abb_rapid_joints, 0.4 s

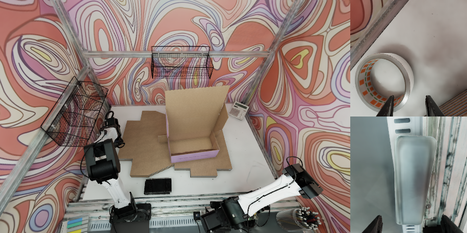R joints 106 78 46 -58 1 20, -53 -106 65, 1 0 -100, 100 -9 1, 70. L joints 14 108 72 -40 -22 -24, 360 462 56, 11 42 -90, 68 -69 -24, 37. Camera -104 102 887, 64 -6 -77, -7 -100 1
T_ROB_R: MoveAbsJ [105.5,78.4,46.2,-58.1,0.7,20.5], vmax, fine, tool0;
T_ROB_R: g_MoveTo 69.5;
T_ROB_L: MoveAbsJ [14.5,108.0,71.6,-39.9,-22.0,-24.5], vmax, fine, tool0;
T_ROB_L: g_MoveTo 36.8;

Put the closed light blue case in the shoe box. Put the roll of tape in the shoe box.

T_ROB_R: MoveAbsJ [104.7,79.7,45.0,-53.8,0.4,20.6], vmax, fine, tool0;
T_ROB_R: g_MoveTo 70.2;
T_ROB_L: MoveAbsJ [14.8,108.8,71.0,-37.6,-22.3,-24.1], vmax, fine, tool0;
T_ROB_L: g_MoveTo 37.4;
